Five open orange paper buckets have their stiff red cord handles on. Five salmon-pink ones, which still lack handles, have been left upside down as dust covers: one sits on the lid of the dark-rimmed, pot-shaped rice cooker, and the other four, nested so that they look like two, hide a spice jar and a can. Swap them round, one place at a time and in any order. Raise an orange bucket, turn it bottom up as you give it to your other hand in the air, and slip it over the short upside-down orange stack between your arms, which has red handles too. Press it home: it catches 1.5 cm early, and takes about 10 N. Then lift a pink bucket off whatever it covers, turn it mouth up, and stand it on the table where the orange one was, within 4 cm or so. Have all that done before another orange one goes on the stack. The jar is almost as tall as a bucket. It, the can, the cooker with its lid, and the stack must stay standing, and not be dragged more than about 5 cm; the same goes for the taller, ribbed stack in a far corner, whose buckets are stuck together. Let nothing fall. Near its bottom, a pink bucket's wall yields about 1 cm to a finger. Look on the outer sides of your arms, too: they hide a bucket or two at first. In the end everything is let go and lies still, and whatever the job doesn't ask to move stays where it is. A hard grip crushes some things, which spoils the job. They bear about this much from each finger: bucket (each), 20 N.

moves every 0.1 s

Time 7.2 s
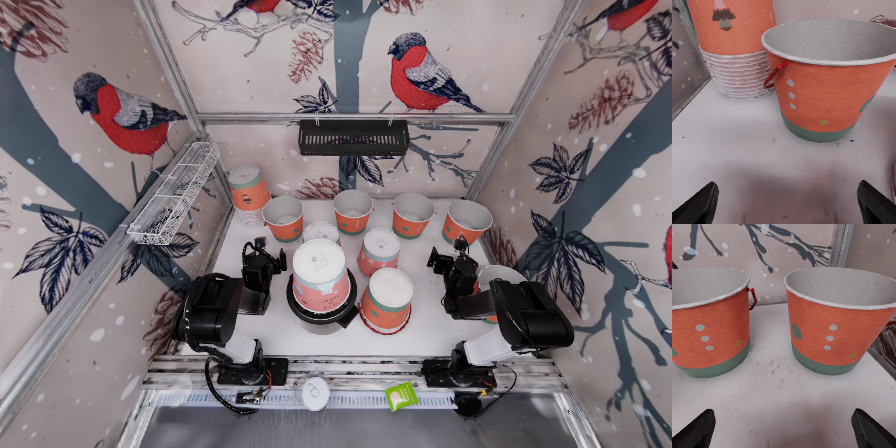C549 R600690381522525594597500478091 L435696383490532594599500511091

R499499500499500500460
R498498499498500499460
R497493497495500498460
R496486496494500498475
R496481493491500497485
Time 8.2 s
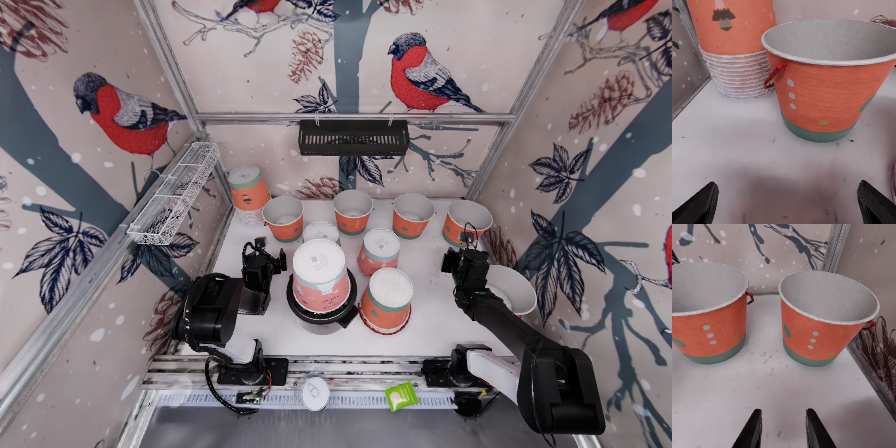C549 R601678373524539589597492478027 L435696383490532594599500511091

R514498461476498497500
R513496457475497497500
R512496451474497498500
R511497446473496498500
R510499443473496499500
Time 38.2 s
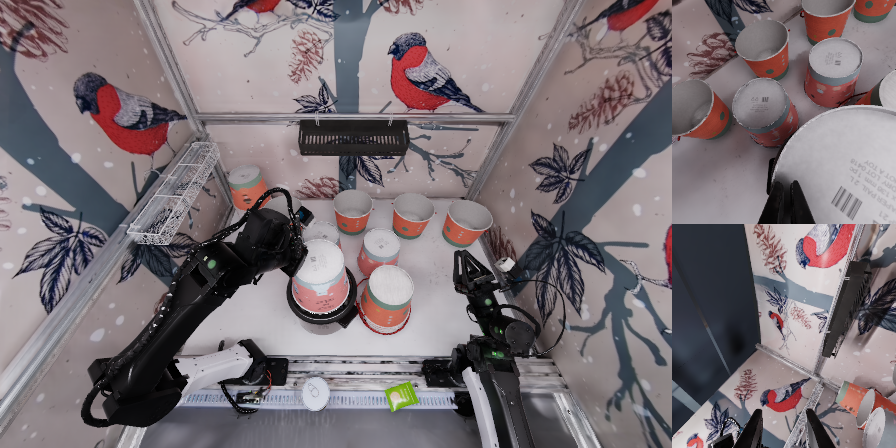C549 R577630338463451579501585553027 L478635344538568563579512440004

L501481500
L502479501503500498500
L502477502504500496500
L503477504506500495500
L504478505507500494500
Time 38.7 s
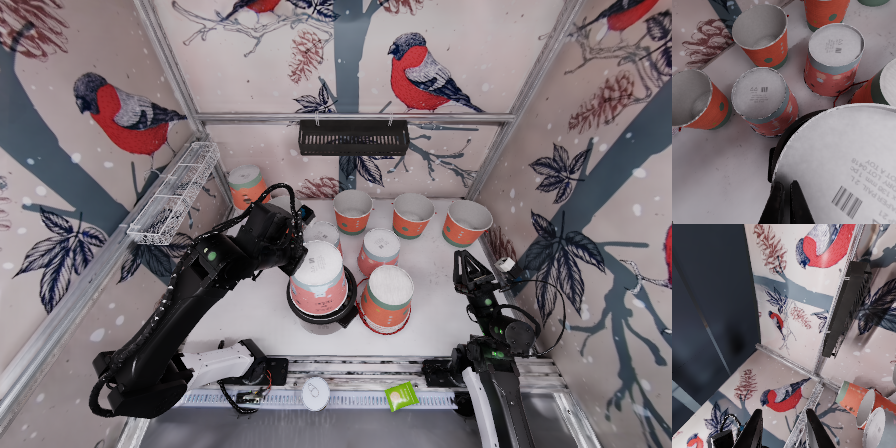C549 R577630338463451579501585553027 L477635343534573559579512439003

L506479506508500494500
L506478507508500493500
L506478507508500493500
L506478507508500493500
L506480507508500493500
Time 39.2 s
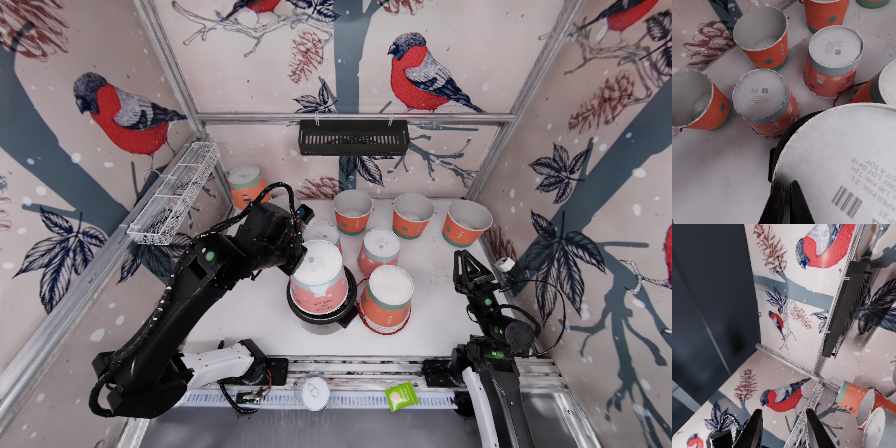C549 R577630338463451579501585553027 L477634343535572560579512440003

L505483507507500494500
L504487506505500495500
L503490504504500497500
L502494502
L501498501
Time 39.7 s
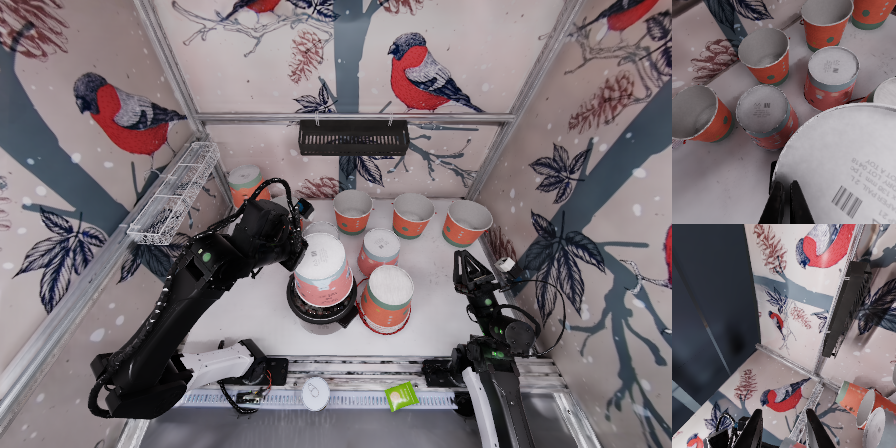C549 R577630338463451579501585553027 L478630344539567564579512440003

hold
hold
hold
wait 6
R499499501500500500523 L499496499
R497498503500500500523 L499490499
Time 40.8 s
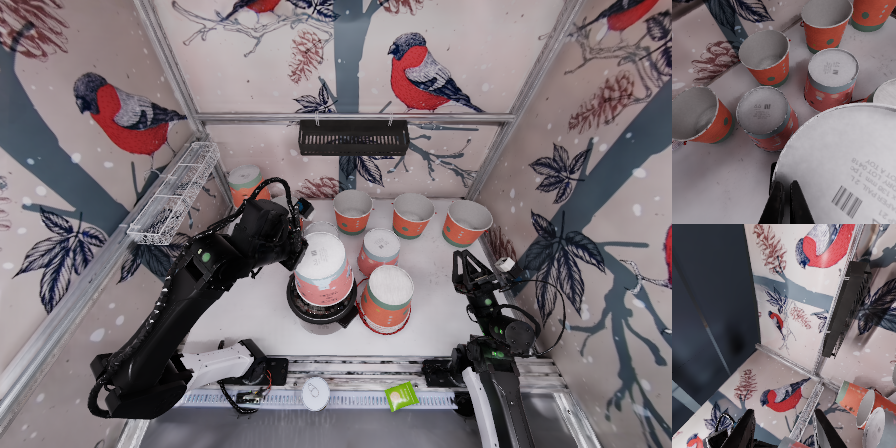C549 R577630338463451579501585553043 L478629344539566564579512440003

R493493506501500500513 L499481499
R490488509 L500477499
R490482510503502501500 L506479504496499495500
R492479510505504502500 L512482508494497489500
R496479506506505502500 L526491519489495479500
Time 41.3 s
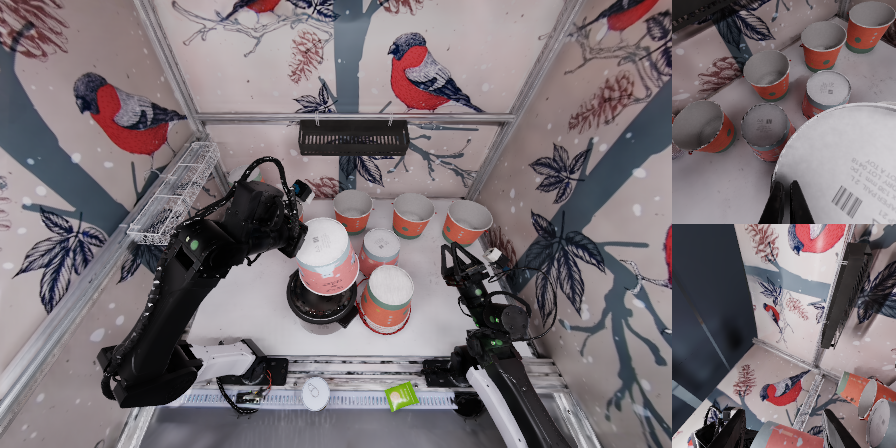C549 R570629343459455579499587549050 L481618347543562565581506442003

R500481502506506502500 L539497528486493471500
R505483498506506502500 L550506536483492465500
R505486496506505501500 L556511539482492462500
R505490497504504501500 L558517540480492461500
R503492497503502501500 L559517540480492460500
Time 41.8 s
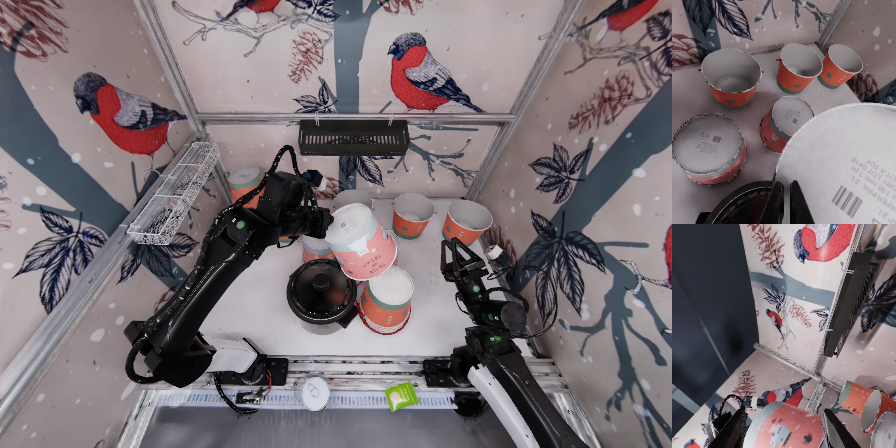C549 R570626344463452580500586551050 L498625359558558557581463455003

R501493497503501501500 L559515540481493460500
R501493497503501501500 L558514539482493460500
R501494497 L556512535483495462500
R501496498 L554510531484496464500
R500497499 L543504523488497471500
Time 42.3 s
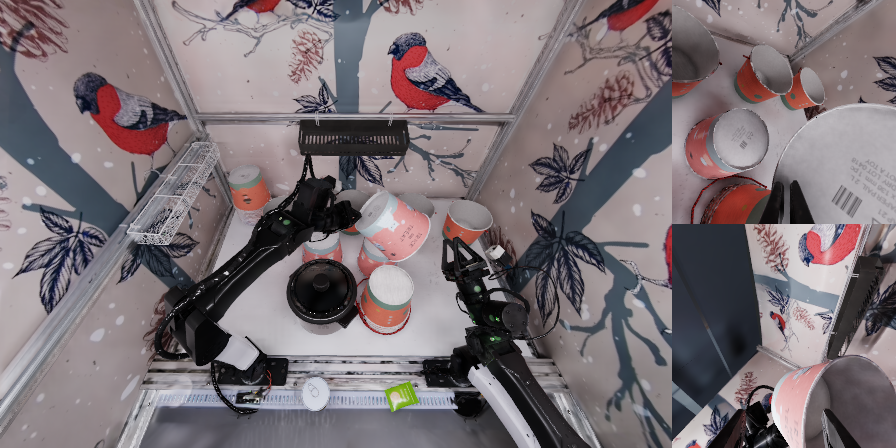C549 R571625343464450579500585553050 L518636372573544552562425477003

L534499515492498477500
L522495506496500485500
L514495503499501490500
L509499502499501495500
L507504501498501497500
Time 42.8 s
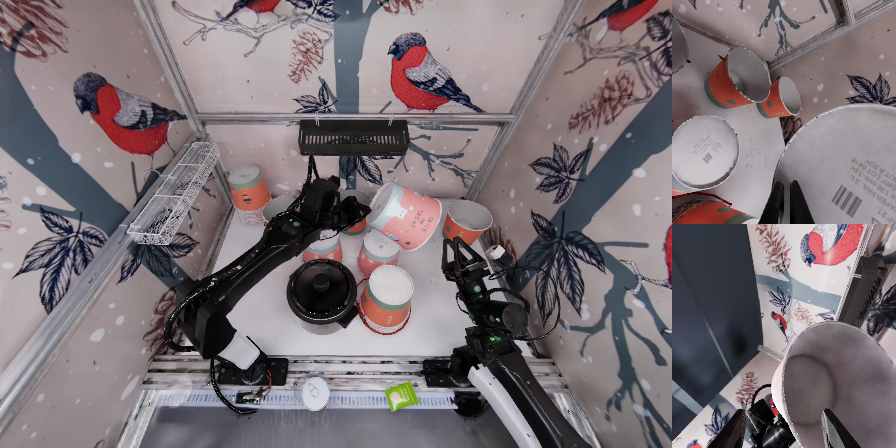C549 R570624343464450579500584554050 L524633374578534552550415481003

L506507500
L506508500
L505508500
L504507500
L502503500
